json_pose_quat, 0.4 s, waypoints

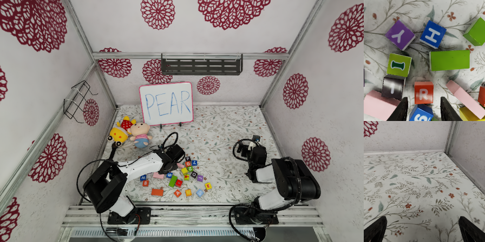R 360 -350 80, 92 -21 -32, -21 -98 4, 93. L 234 131 44, 33 4 -94, 32 -95 7, 40. Camera -125 51 884, 64 0 -77, 0 -100 0
{"right": {"position": [0.360, -0.350, 0.080], "rotation": [0.076, 0.810, -0.076, 0.577], "gripper": 0.093}, "left": {"position": [0.234, 0.131, 0.044], "rotation": [0.007, 0.971, 0.166, 0.170], "gripper": 0.040}}

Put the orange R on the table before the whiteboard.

{"left": {"position": [0.233, 0.131, 0.019], "rotation": [-0.032, 0.977, 0.156, 0.143], "gripper": 0.039}}
